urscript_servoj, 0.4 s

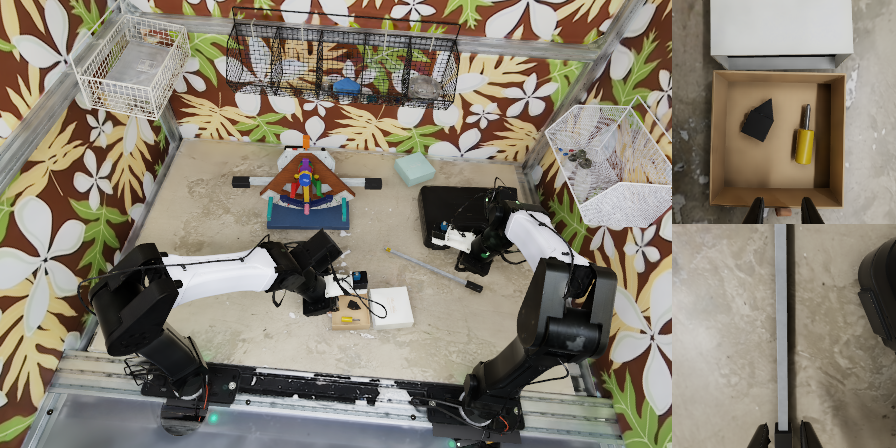R joints -5 94 66 -56 -13 -72, 308 -290 74, 10 21 -97, 92 -39 0, 19. L joints -51 88 52 -29 14 27, 184 11 64, 5 -47 -88, -99 -14 2, 23. Camera -158 2 876, 57 2 -82, 8 -100 3
servoj([-0.0906, 1.6439, 1.1478, -0.9806, -0.2266, -1.2485]) # right
rq_move(203) # right
servoj([-0.8927, 1.5439, 0.9079, -0.5013, 0.2512, 0.4716]) # left
rq_move(193) # left

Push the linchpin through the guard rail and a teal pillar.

rq_move(201) # right
servoj([-0.9021, 1.6233, 1.0041, -0.6040, 0.3155, 0.5511]) # left
rq_move(191) # left
